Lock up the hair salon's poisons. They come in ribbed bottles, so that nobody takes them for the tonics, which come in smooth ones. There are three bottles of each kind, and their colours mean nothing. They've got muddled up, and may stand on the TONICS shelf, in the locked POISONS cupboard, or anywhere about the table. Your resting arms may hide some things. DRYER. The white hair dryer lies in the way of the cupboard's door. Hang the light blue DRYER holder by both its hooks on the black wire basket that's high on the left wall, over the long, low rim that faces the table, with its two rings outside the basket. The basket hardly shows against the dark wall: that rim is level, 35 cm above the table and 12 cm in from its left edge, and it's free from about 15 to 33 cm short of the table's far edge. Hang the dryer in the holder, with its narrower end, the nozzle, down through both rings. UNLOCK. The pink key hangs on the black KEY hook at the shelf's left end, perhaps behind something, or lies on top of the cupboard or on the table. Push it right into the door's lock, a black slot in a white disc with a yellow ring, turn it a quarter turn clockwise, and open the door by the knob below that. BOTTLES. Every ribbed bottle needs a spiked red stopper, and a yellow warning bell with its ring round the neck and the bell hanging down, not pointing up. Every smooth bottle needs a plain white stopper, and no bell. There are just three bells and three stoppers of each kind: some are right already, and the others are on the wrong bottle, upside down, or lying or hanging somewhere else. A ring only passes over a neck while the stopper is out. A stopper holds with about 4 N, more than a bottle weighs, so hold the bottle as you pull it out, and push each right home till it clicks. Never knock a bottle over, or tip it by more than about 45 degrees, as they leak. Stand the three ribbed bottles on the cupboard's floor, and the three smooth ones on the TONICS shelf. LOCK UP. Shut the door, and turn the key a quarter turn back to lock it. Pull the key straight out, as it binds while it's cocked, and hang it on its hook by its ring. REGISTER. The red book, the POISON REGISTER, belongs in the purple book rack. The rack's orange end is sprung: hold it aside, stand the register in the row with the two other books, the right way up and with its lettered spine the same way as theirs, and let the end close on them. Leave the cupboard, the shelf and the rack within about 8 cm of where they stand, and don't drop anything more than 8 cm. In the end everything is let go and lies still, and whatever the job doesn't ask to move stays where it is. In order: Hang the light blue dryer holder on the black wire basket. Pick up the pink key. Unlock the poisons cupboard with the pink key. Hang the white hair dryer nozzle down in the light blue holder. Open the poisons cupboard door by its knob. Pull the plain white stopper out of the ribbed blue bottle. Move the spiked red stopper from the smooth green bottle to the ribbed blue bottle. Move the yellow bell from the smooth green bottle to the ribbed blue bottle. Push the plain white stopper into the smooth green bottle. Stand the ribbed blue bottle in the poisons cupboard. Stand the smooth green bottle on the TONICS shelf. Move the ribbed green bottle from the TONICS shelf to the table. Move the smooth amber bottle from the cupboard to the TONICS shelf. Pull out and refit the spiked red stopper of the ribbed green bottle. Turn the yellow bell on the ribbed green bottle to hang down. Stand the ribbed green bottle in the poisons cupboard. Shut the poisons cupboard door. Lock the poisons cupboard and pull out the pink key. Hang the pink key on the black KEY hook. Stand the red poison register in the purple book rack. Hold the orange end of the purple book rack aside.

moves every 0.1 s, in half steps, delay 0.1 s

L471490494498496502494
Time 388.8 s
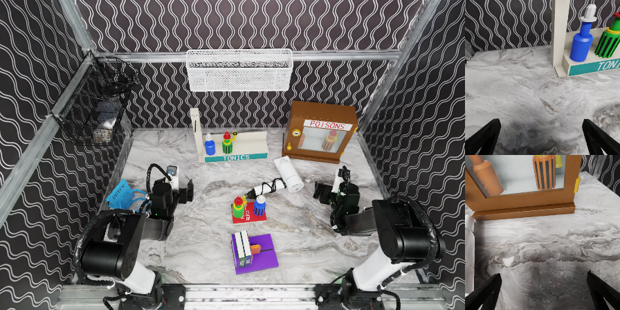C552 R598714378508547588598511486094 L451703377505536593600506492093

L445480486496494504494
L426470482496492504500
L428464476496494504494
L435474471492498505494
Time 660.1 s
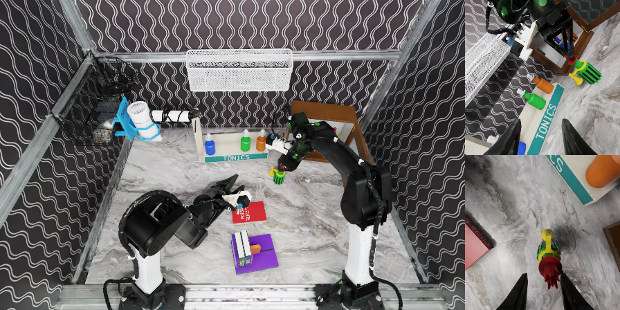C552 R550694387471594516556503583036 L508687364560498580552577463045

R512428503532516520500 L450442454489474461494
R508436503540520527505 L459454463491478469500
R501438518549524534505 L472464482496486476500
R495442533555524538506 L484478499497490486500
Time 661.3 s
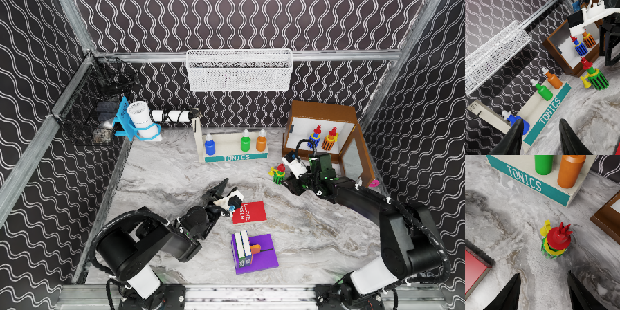C552 R554705376455564562580498560054 L502681359551494586566567465041

R502460526565524541505 L502492498
R501442536561520533500 L502492498
R502442544557518530507 L502494500
R500440544550514526507
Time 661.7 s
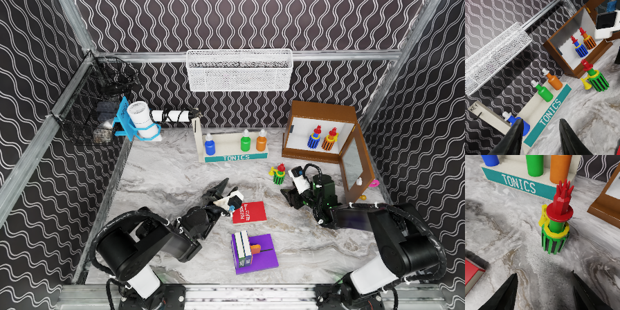C552 R556710374454550573585500553061 L502680359551493586567566466041

R501452534544512523500
R500454528540510519500
R500452528537510515500
R500450526533508513500
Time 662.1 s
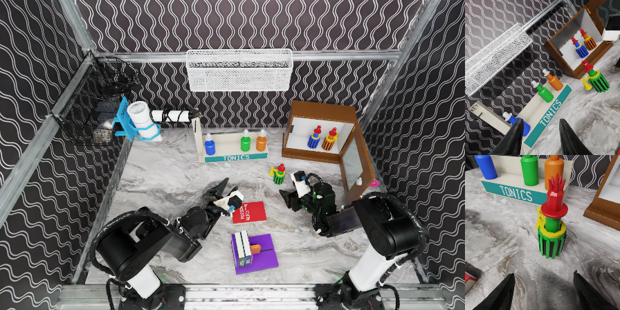C552 R556714375453540579586502551064 L502680359551492586567566466041

R500450524531508514500
R502456522529508512500
R502462520527508512500
R502462520525508510500
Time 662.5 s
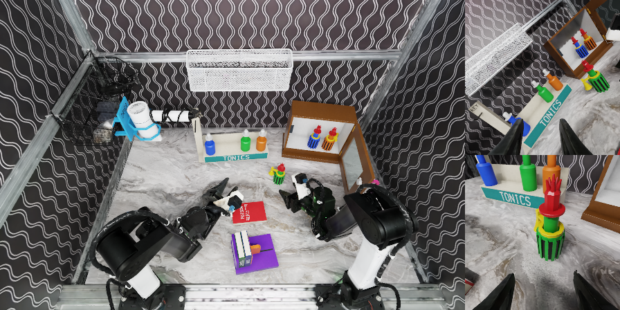C552 R556715375453535581587503549064 L502680359551492586567566466041

R502456520525506508500
R502450520523506508500
R502452520521504506500
R501456518518504505500
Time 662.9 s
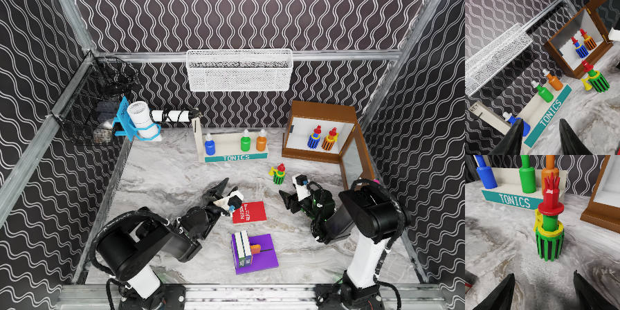C552 R556714375453532582587503549064 L502680359551492586567566466041

R501460518516504505500
R501460518516506505500
R501464516514504505500
R501472514512504503500
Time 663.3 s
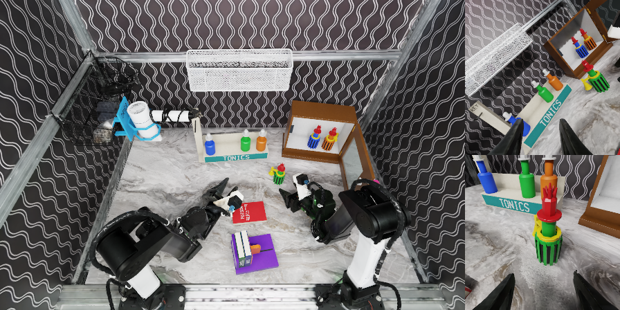C552 R556712376454529584588502548064 L502680359551492586567566466041

R499480510508502501500
R499486508
R498492504
R498494502
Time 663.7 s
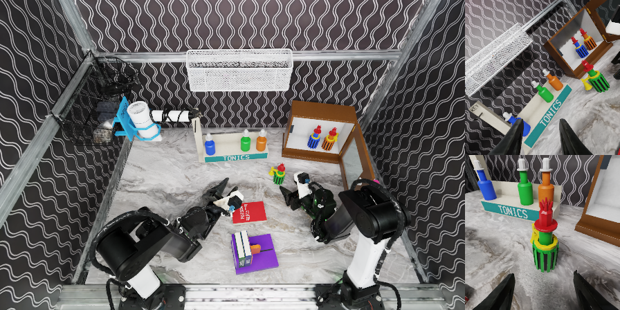C552 R556710377455526585588501547064 L502680359551492586567566466041

R500496500
R500496500
hold
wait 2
R490514523
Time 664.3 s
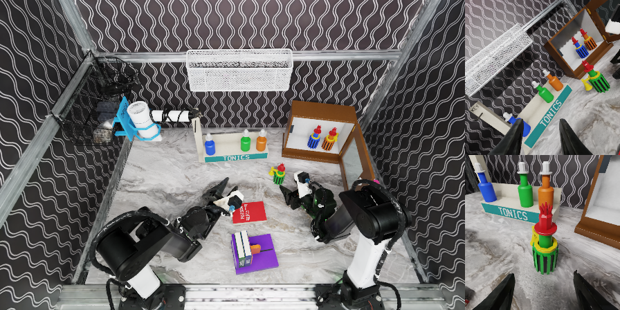C552 R556709377455525586588501547064 L502680359551492586567566466041

R481522540500500500500
R479530542
R482542531
R488538525
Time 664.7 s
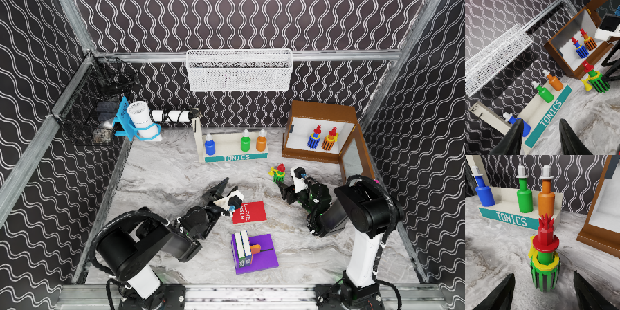C552 R552710384454523586588500547064 L502680359551492586567566466041

R488534527
R491530519
R493534513
R495534510
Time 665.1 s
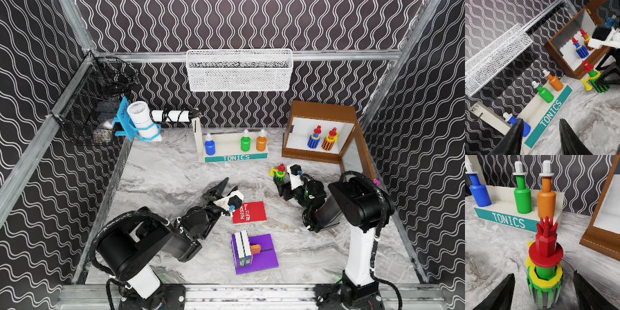C552 R551711388454522586588500547064 L502680359551492586567566466041

R495534510
R495534510
R495536508494500498500
R495538508494500498500
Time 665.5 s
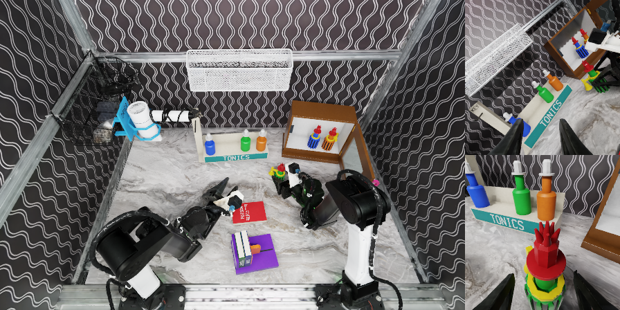C552 R549712391454521586588500547064 L502680359551492586567566466041

R496536504494500498500
R498528500494500498500
R500524498
R502524498
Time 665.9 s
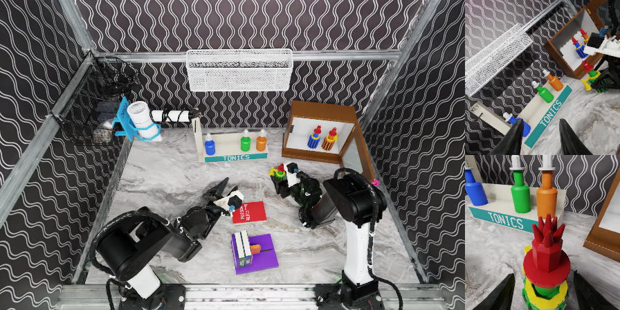C552 R549713392454522586588500547064 L502680359551492586567566466041

R502524496
R502524496
R502520496
R502514498
R500506500
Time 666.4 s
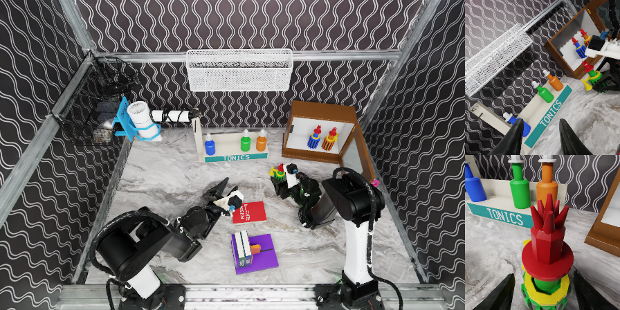C552 R549716391454524586588500547064 L502680359551492586567566466041

hold
hold
hold
hold
R500498500500500500471
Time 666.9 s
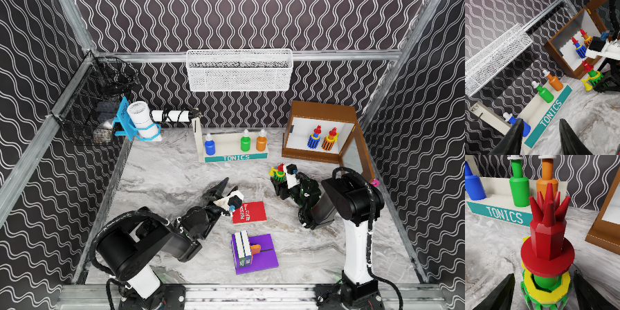C552 R549716391454524585588500547064 L502680359551492586567566466041

R500500500500500500471
R500500500500500500485
R500500500500500500493
R500500500500500500493
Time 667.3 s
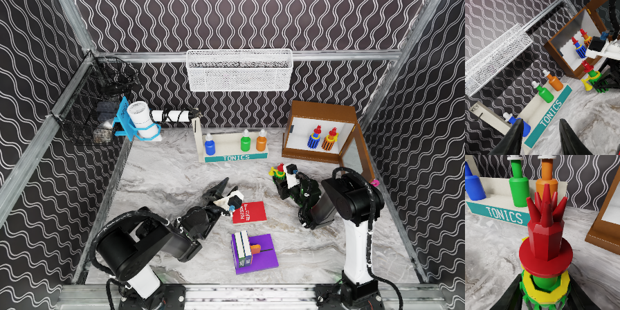C552 R549716391454524586588500547044 L502680359551492586567566466041

R500500500500500500493
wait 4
R500470500
R502442502
R522430518500516500490
R541422537504532502490
R558432552504544502490
R569446557502550502490
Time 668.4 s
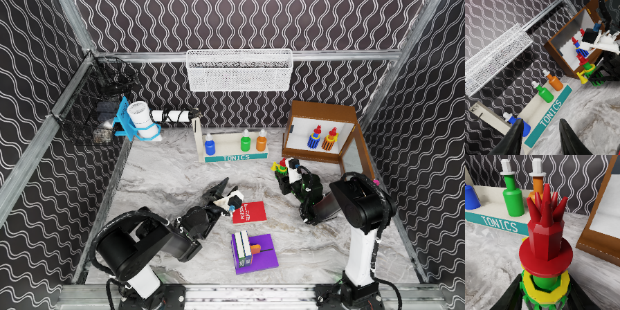C552 R553709395463525589593501538044 L502680359551492586567566466041

R575446558502554502490
R577440558504556502490
R579432560506558502490
R581428558508558501490
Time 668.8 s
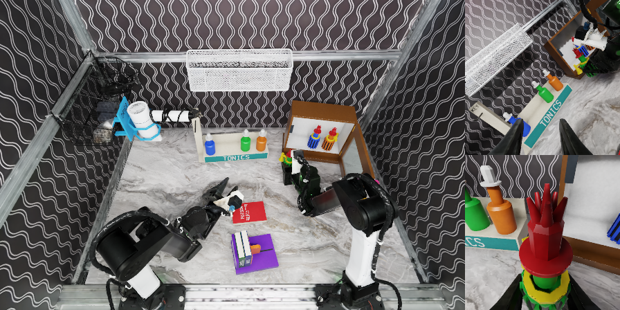C552 R562705405489528595599500511044 L502680359551492586567566466041

R576436566508550501490
R570446571508544501490
R559466582506532502490
R545496583502520500490
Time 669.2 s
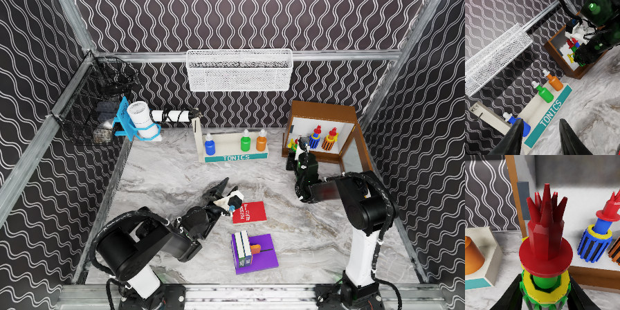C552 R569697416506523597600501493044 L502680359551492586567566466041

R532516578498510498490
R525516566496506498490
R518500549
R511490543
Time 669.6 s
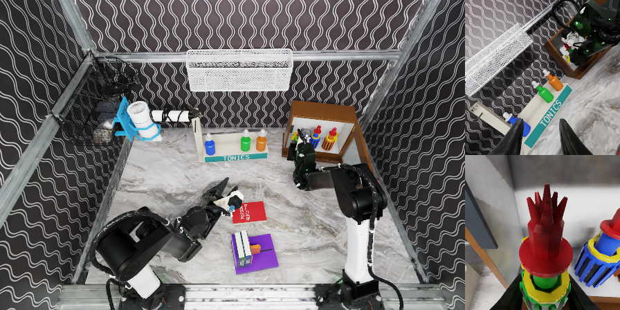C552 R574702427512526596599500488044 L502680359551492586567566466041

R509488537
R507494538
R509496531
R508500523
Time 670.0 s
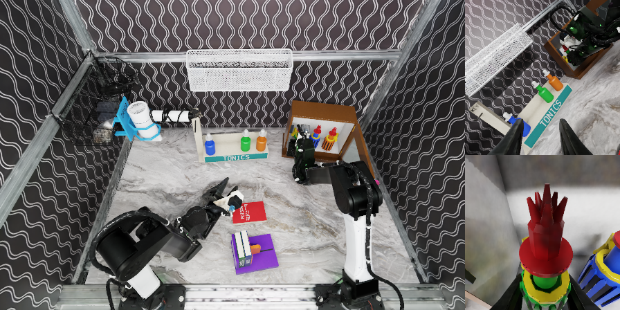C552 R574703432513526596599500487044 L502680359551492586567566466041

R507498515
R505498512
R505500512506498500490
R505504512
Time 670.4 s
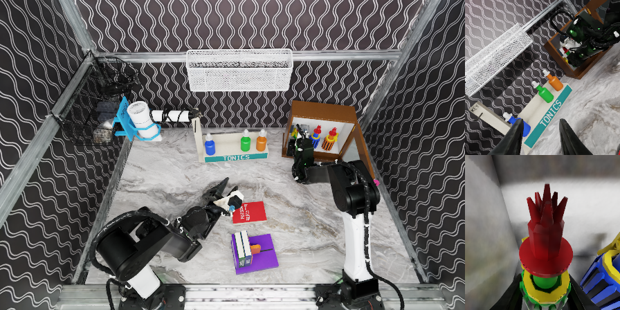C552 R574704433513526596599500487044 L502680359551492586567566466041

R507504509
R506504506
R506504506
R506504506
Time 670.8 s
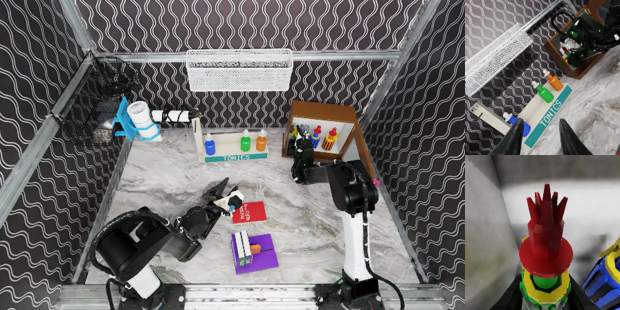C552 R574704433512524596599501487044 L502680359551492586567566466041

R506504506
R506504504
R506504504
R504504502
R504504502
